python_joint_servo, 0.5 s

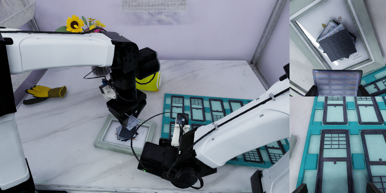R joints 77 88 32 -23 54 77, 183 -114 44, 80 -9 -59, -10 -99 1, 69. L joints -49 106 87 -71 0 -99, 223 44 113, -1 0 -100, 77 -64 0, 47. Camera -148 -32 558, 73 5 -68, 5 -100 -2
right.servo_j([1.344, 1.540, 0.552, -0.408, 0.943, 1.345])
right.gripper.move(0.069)
left.servo_j([-0.855, 1.847, 1.521, -1.247, -0.004, -1.735])
left.gripper.move(0.047)

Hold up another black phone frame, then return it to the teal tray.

right.servo_j([1.350, 1.586, 0.529, -0.339, 0.931, 1.354])
right.gripper.move(0.070)
left.gripper.move(0.043)
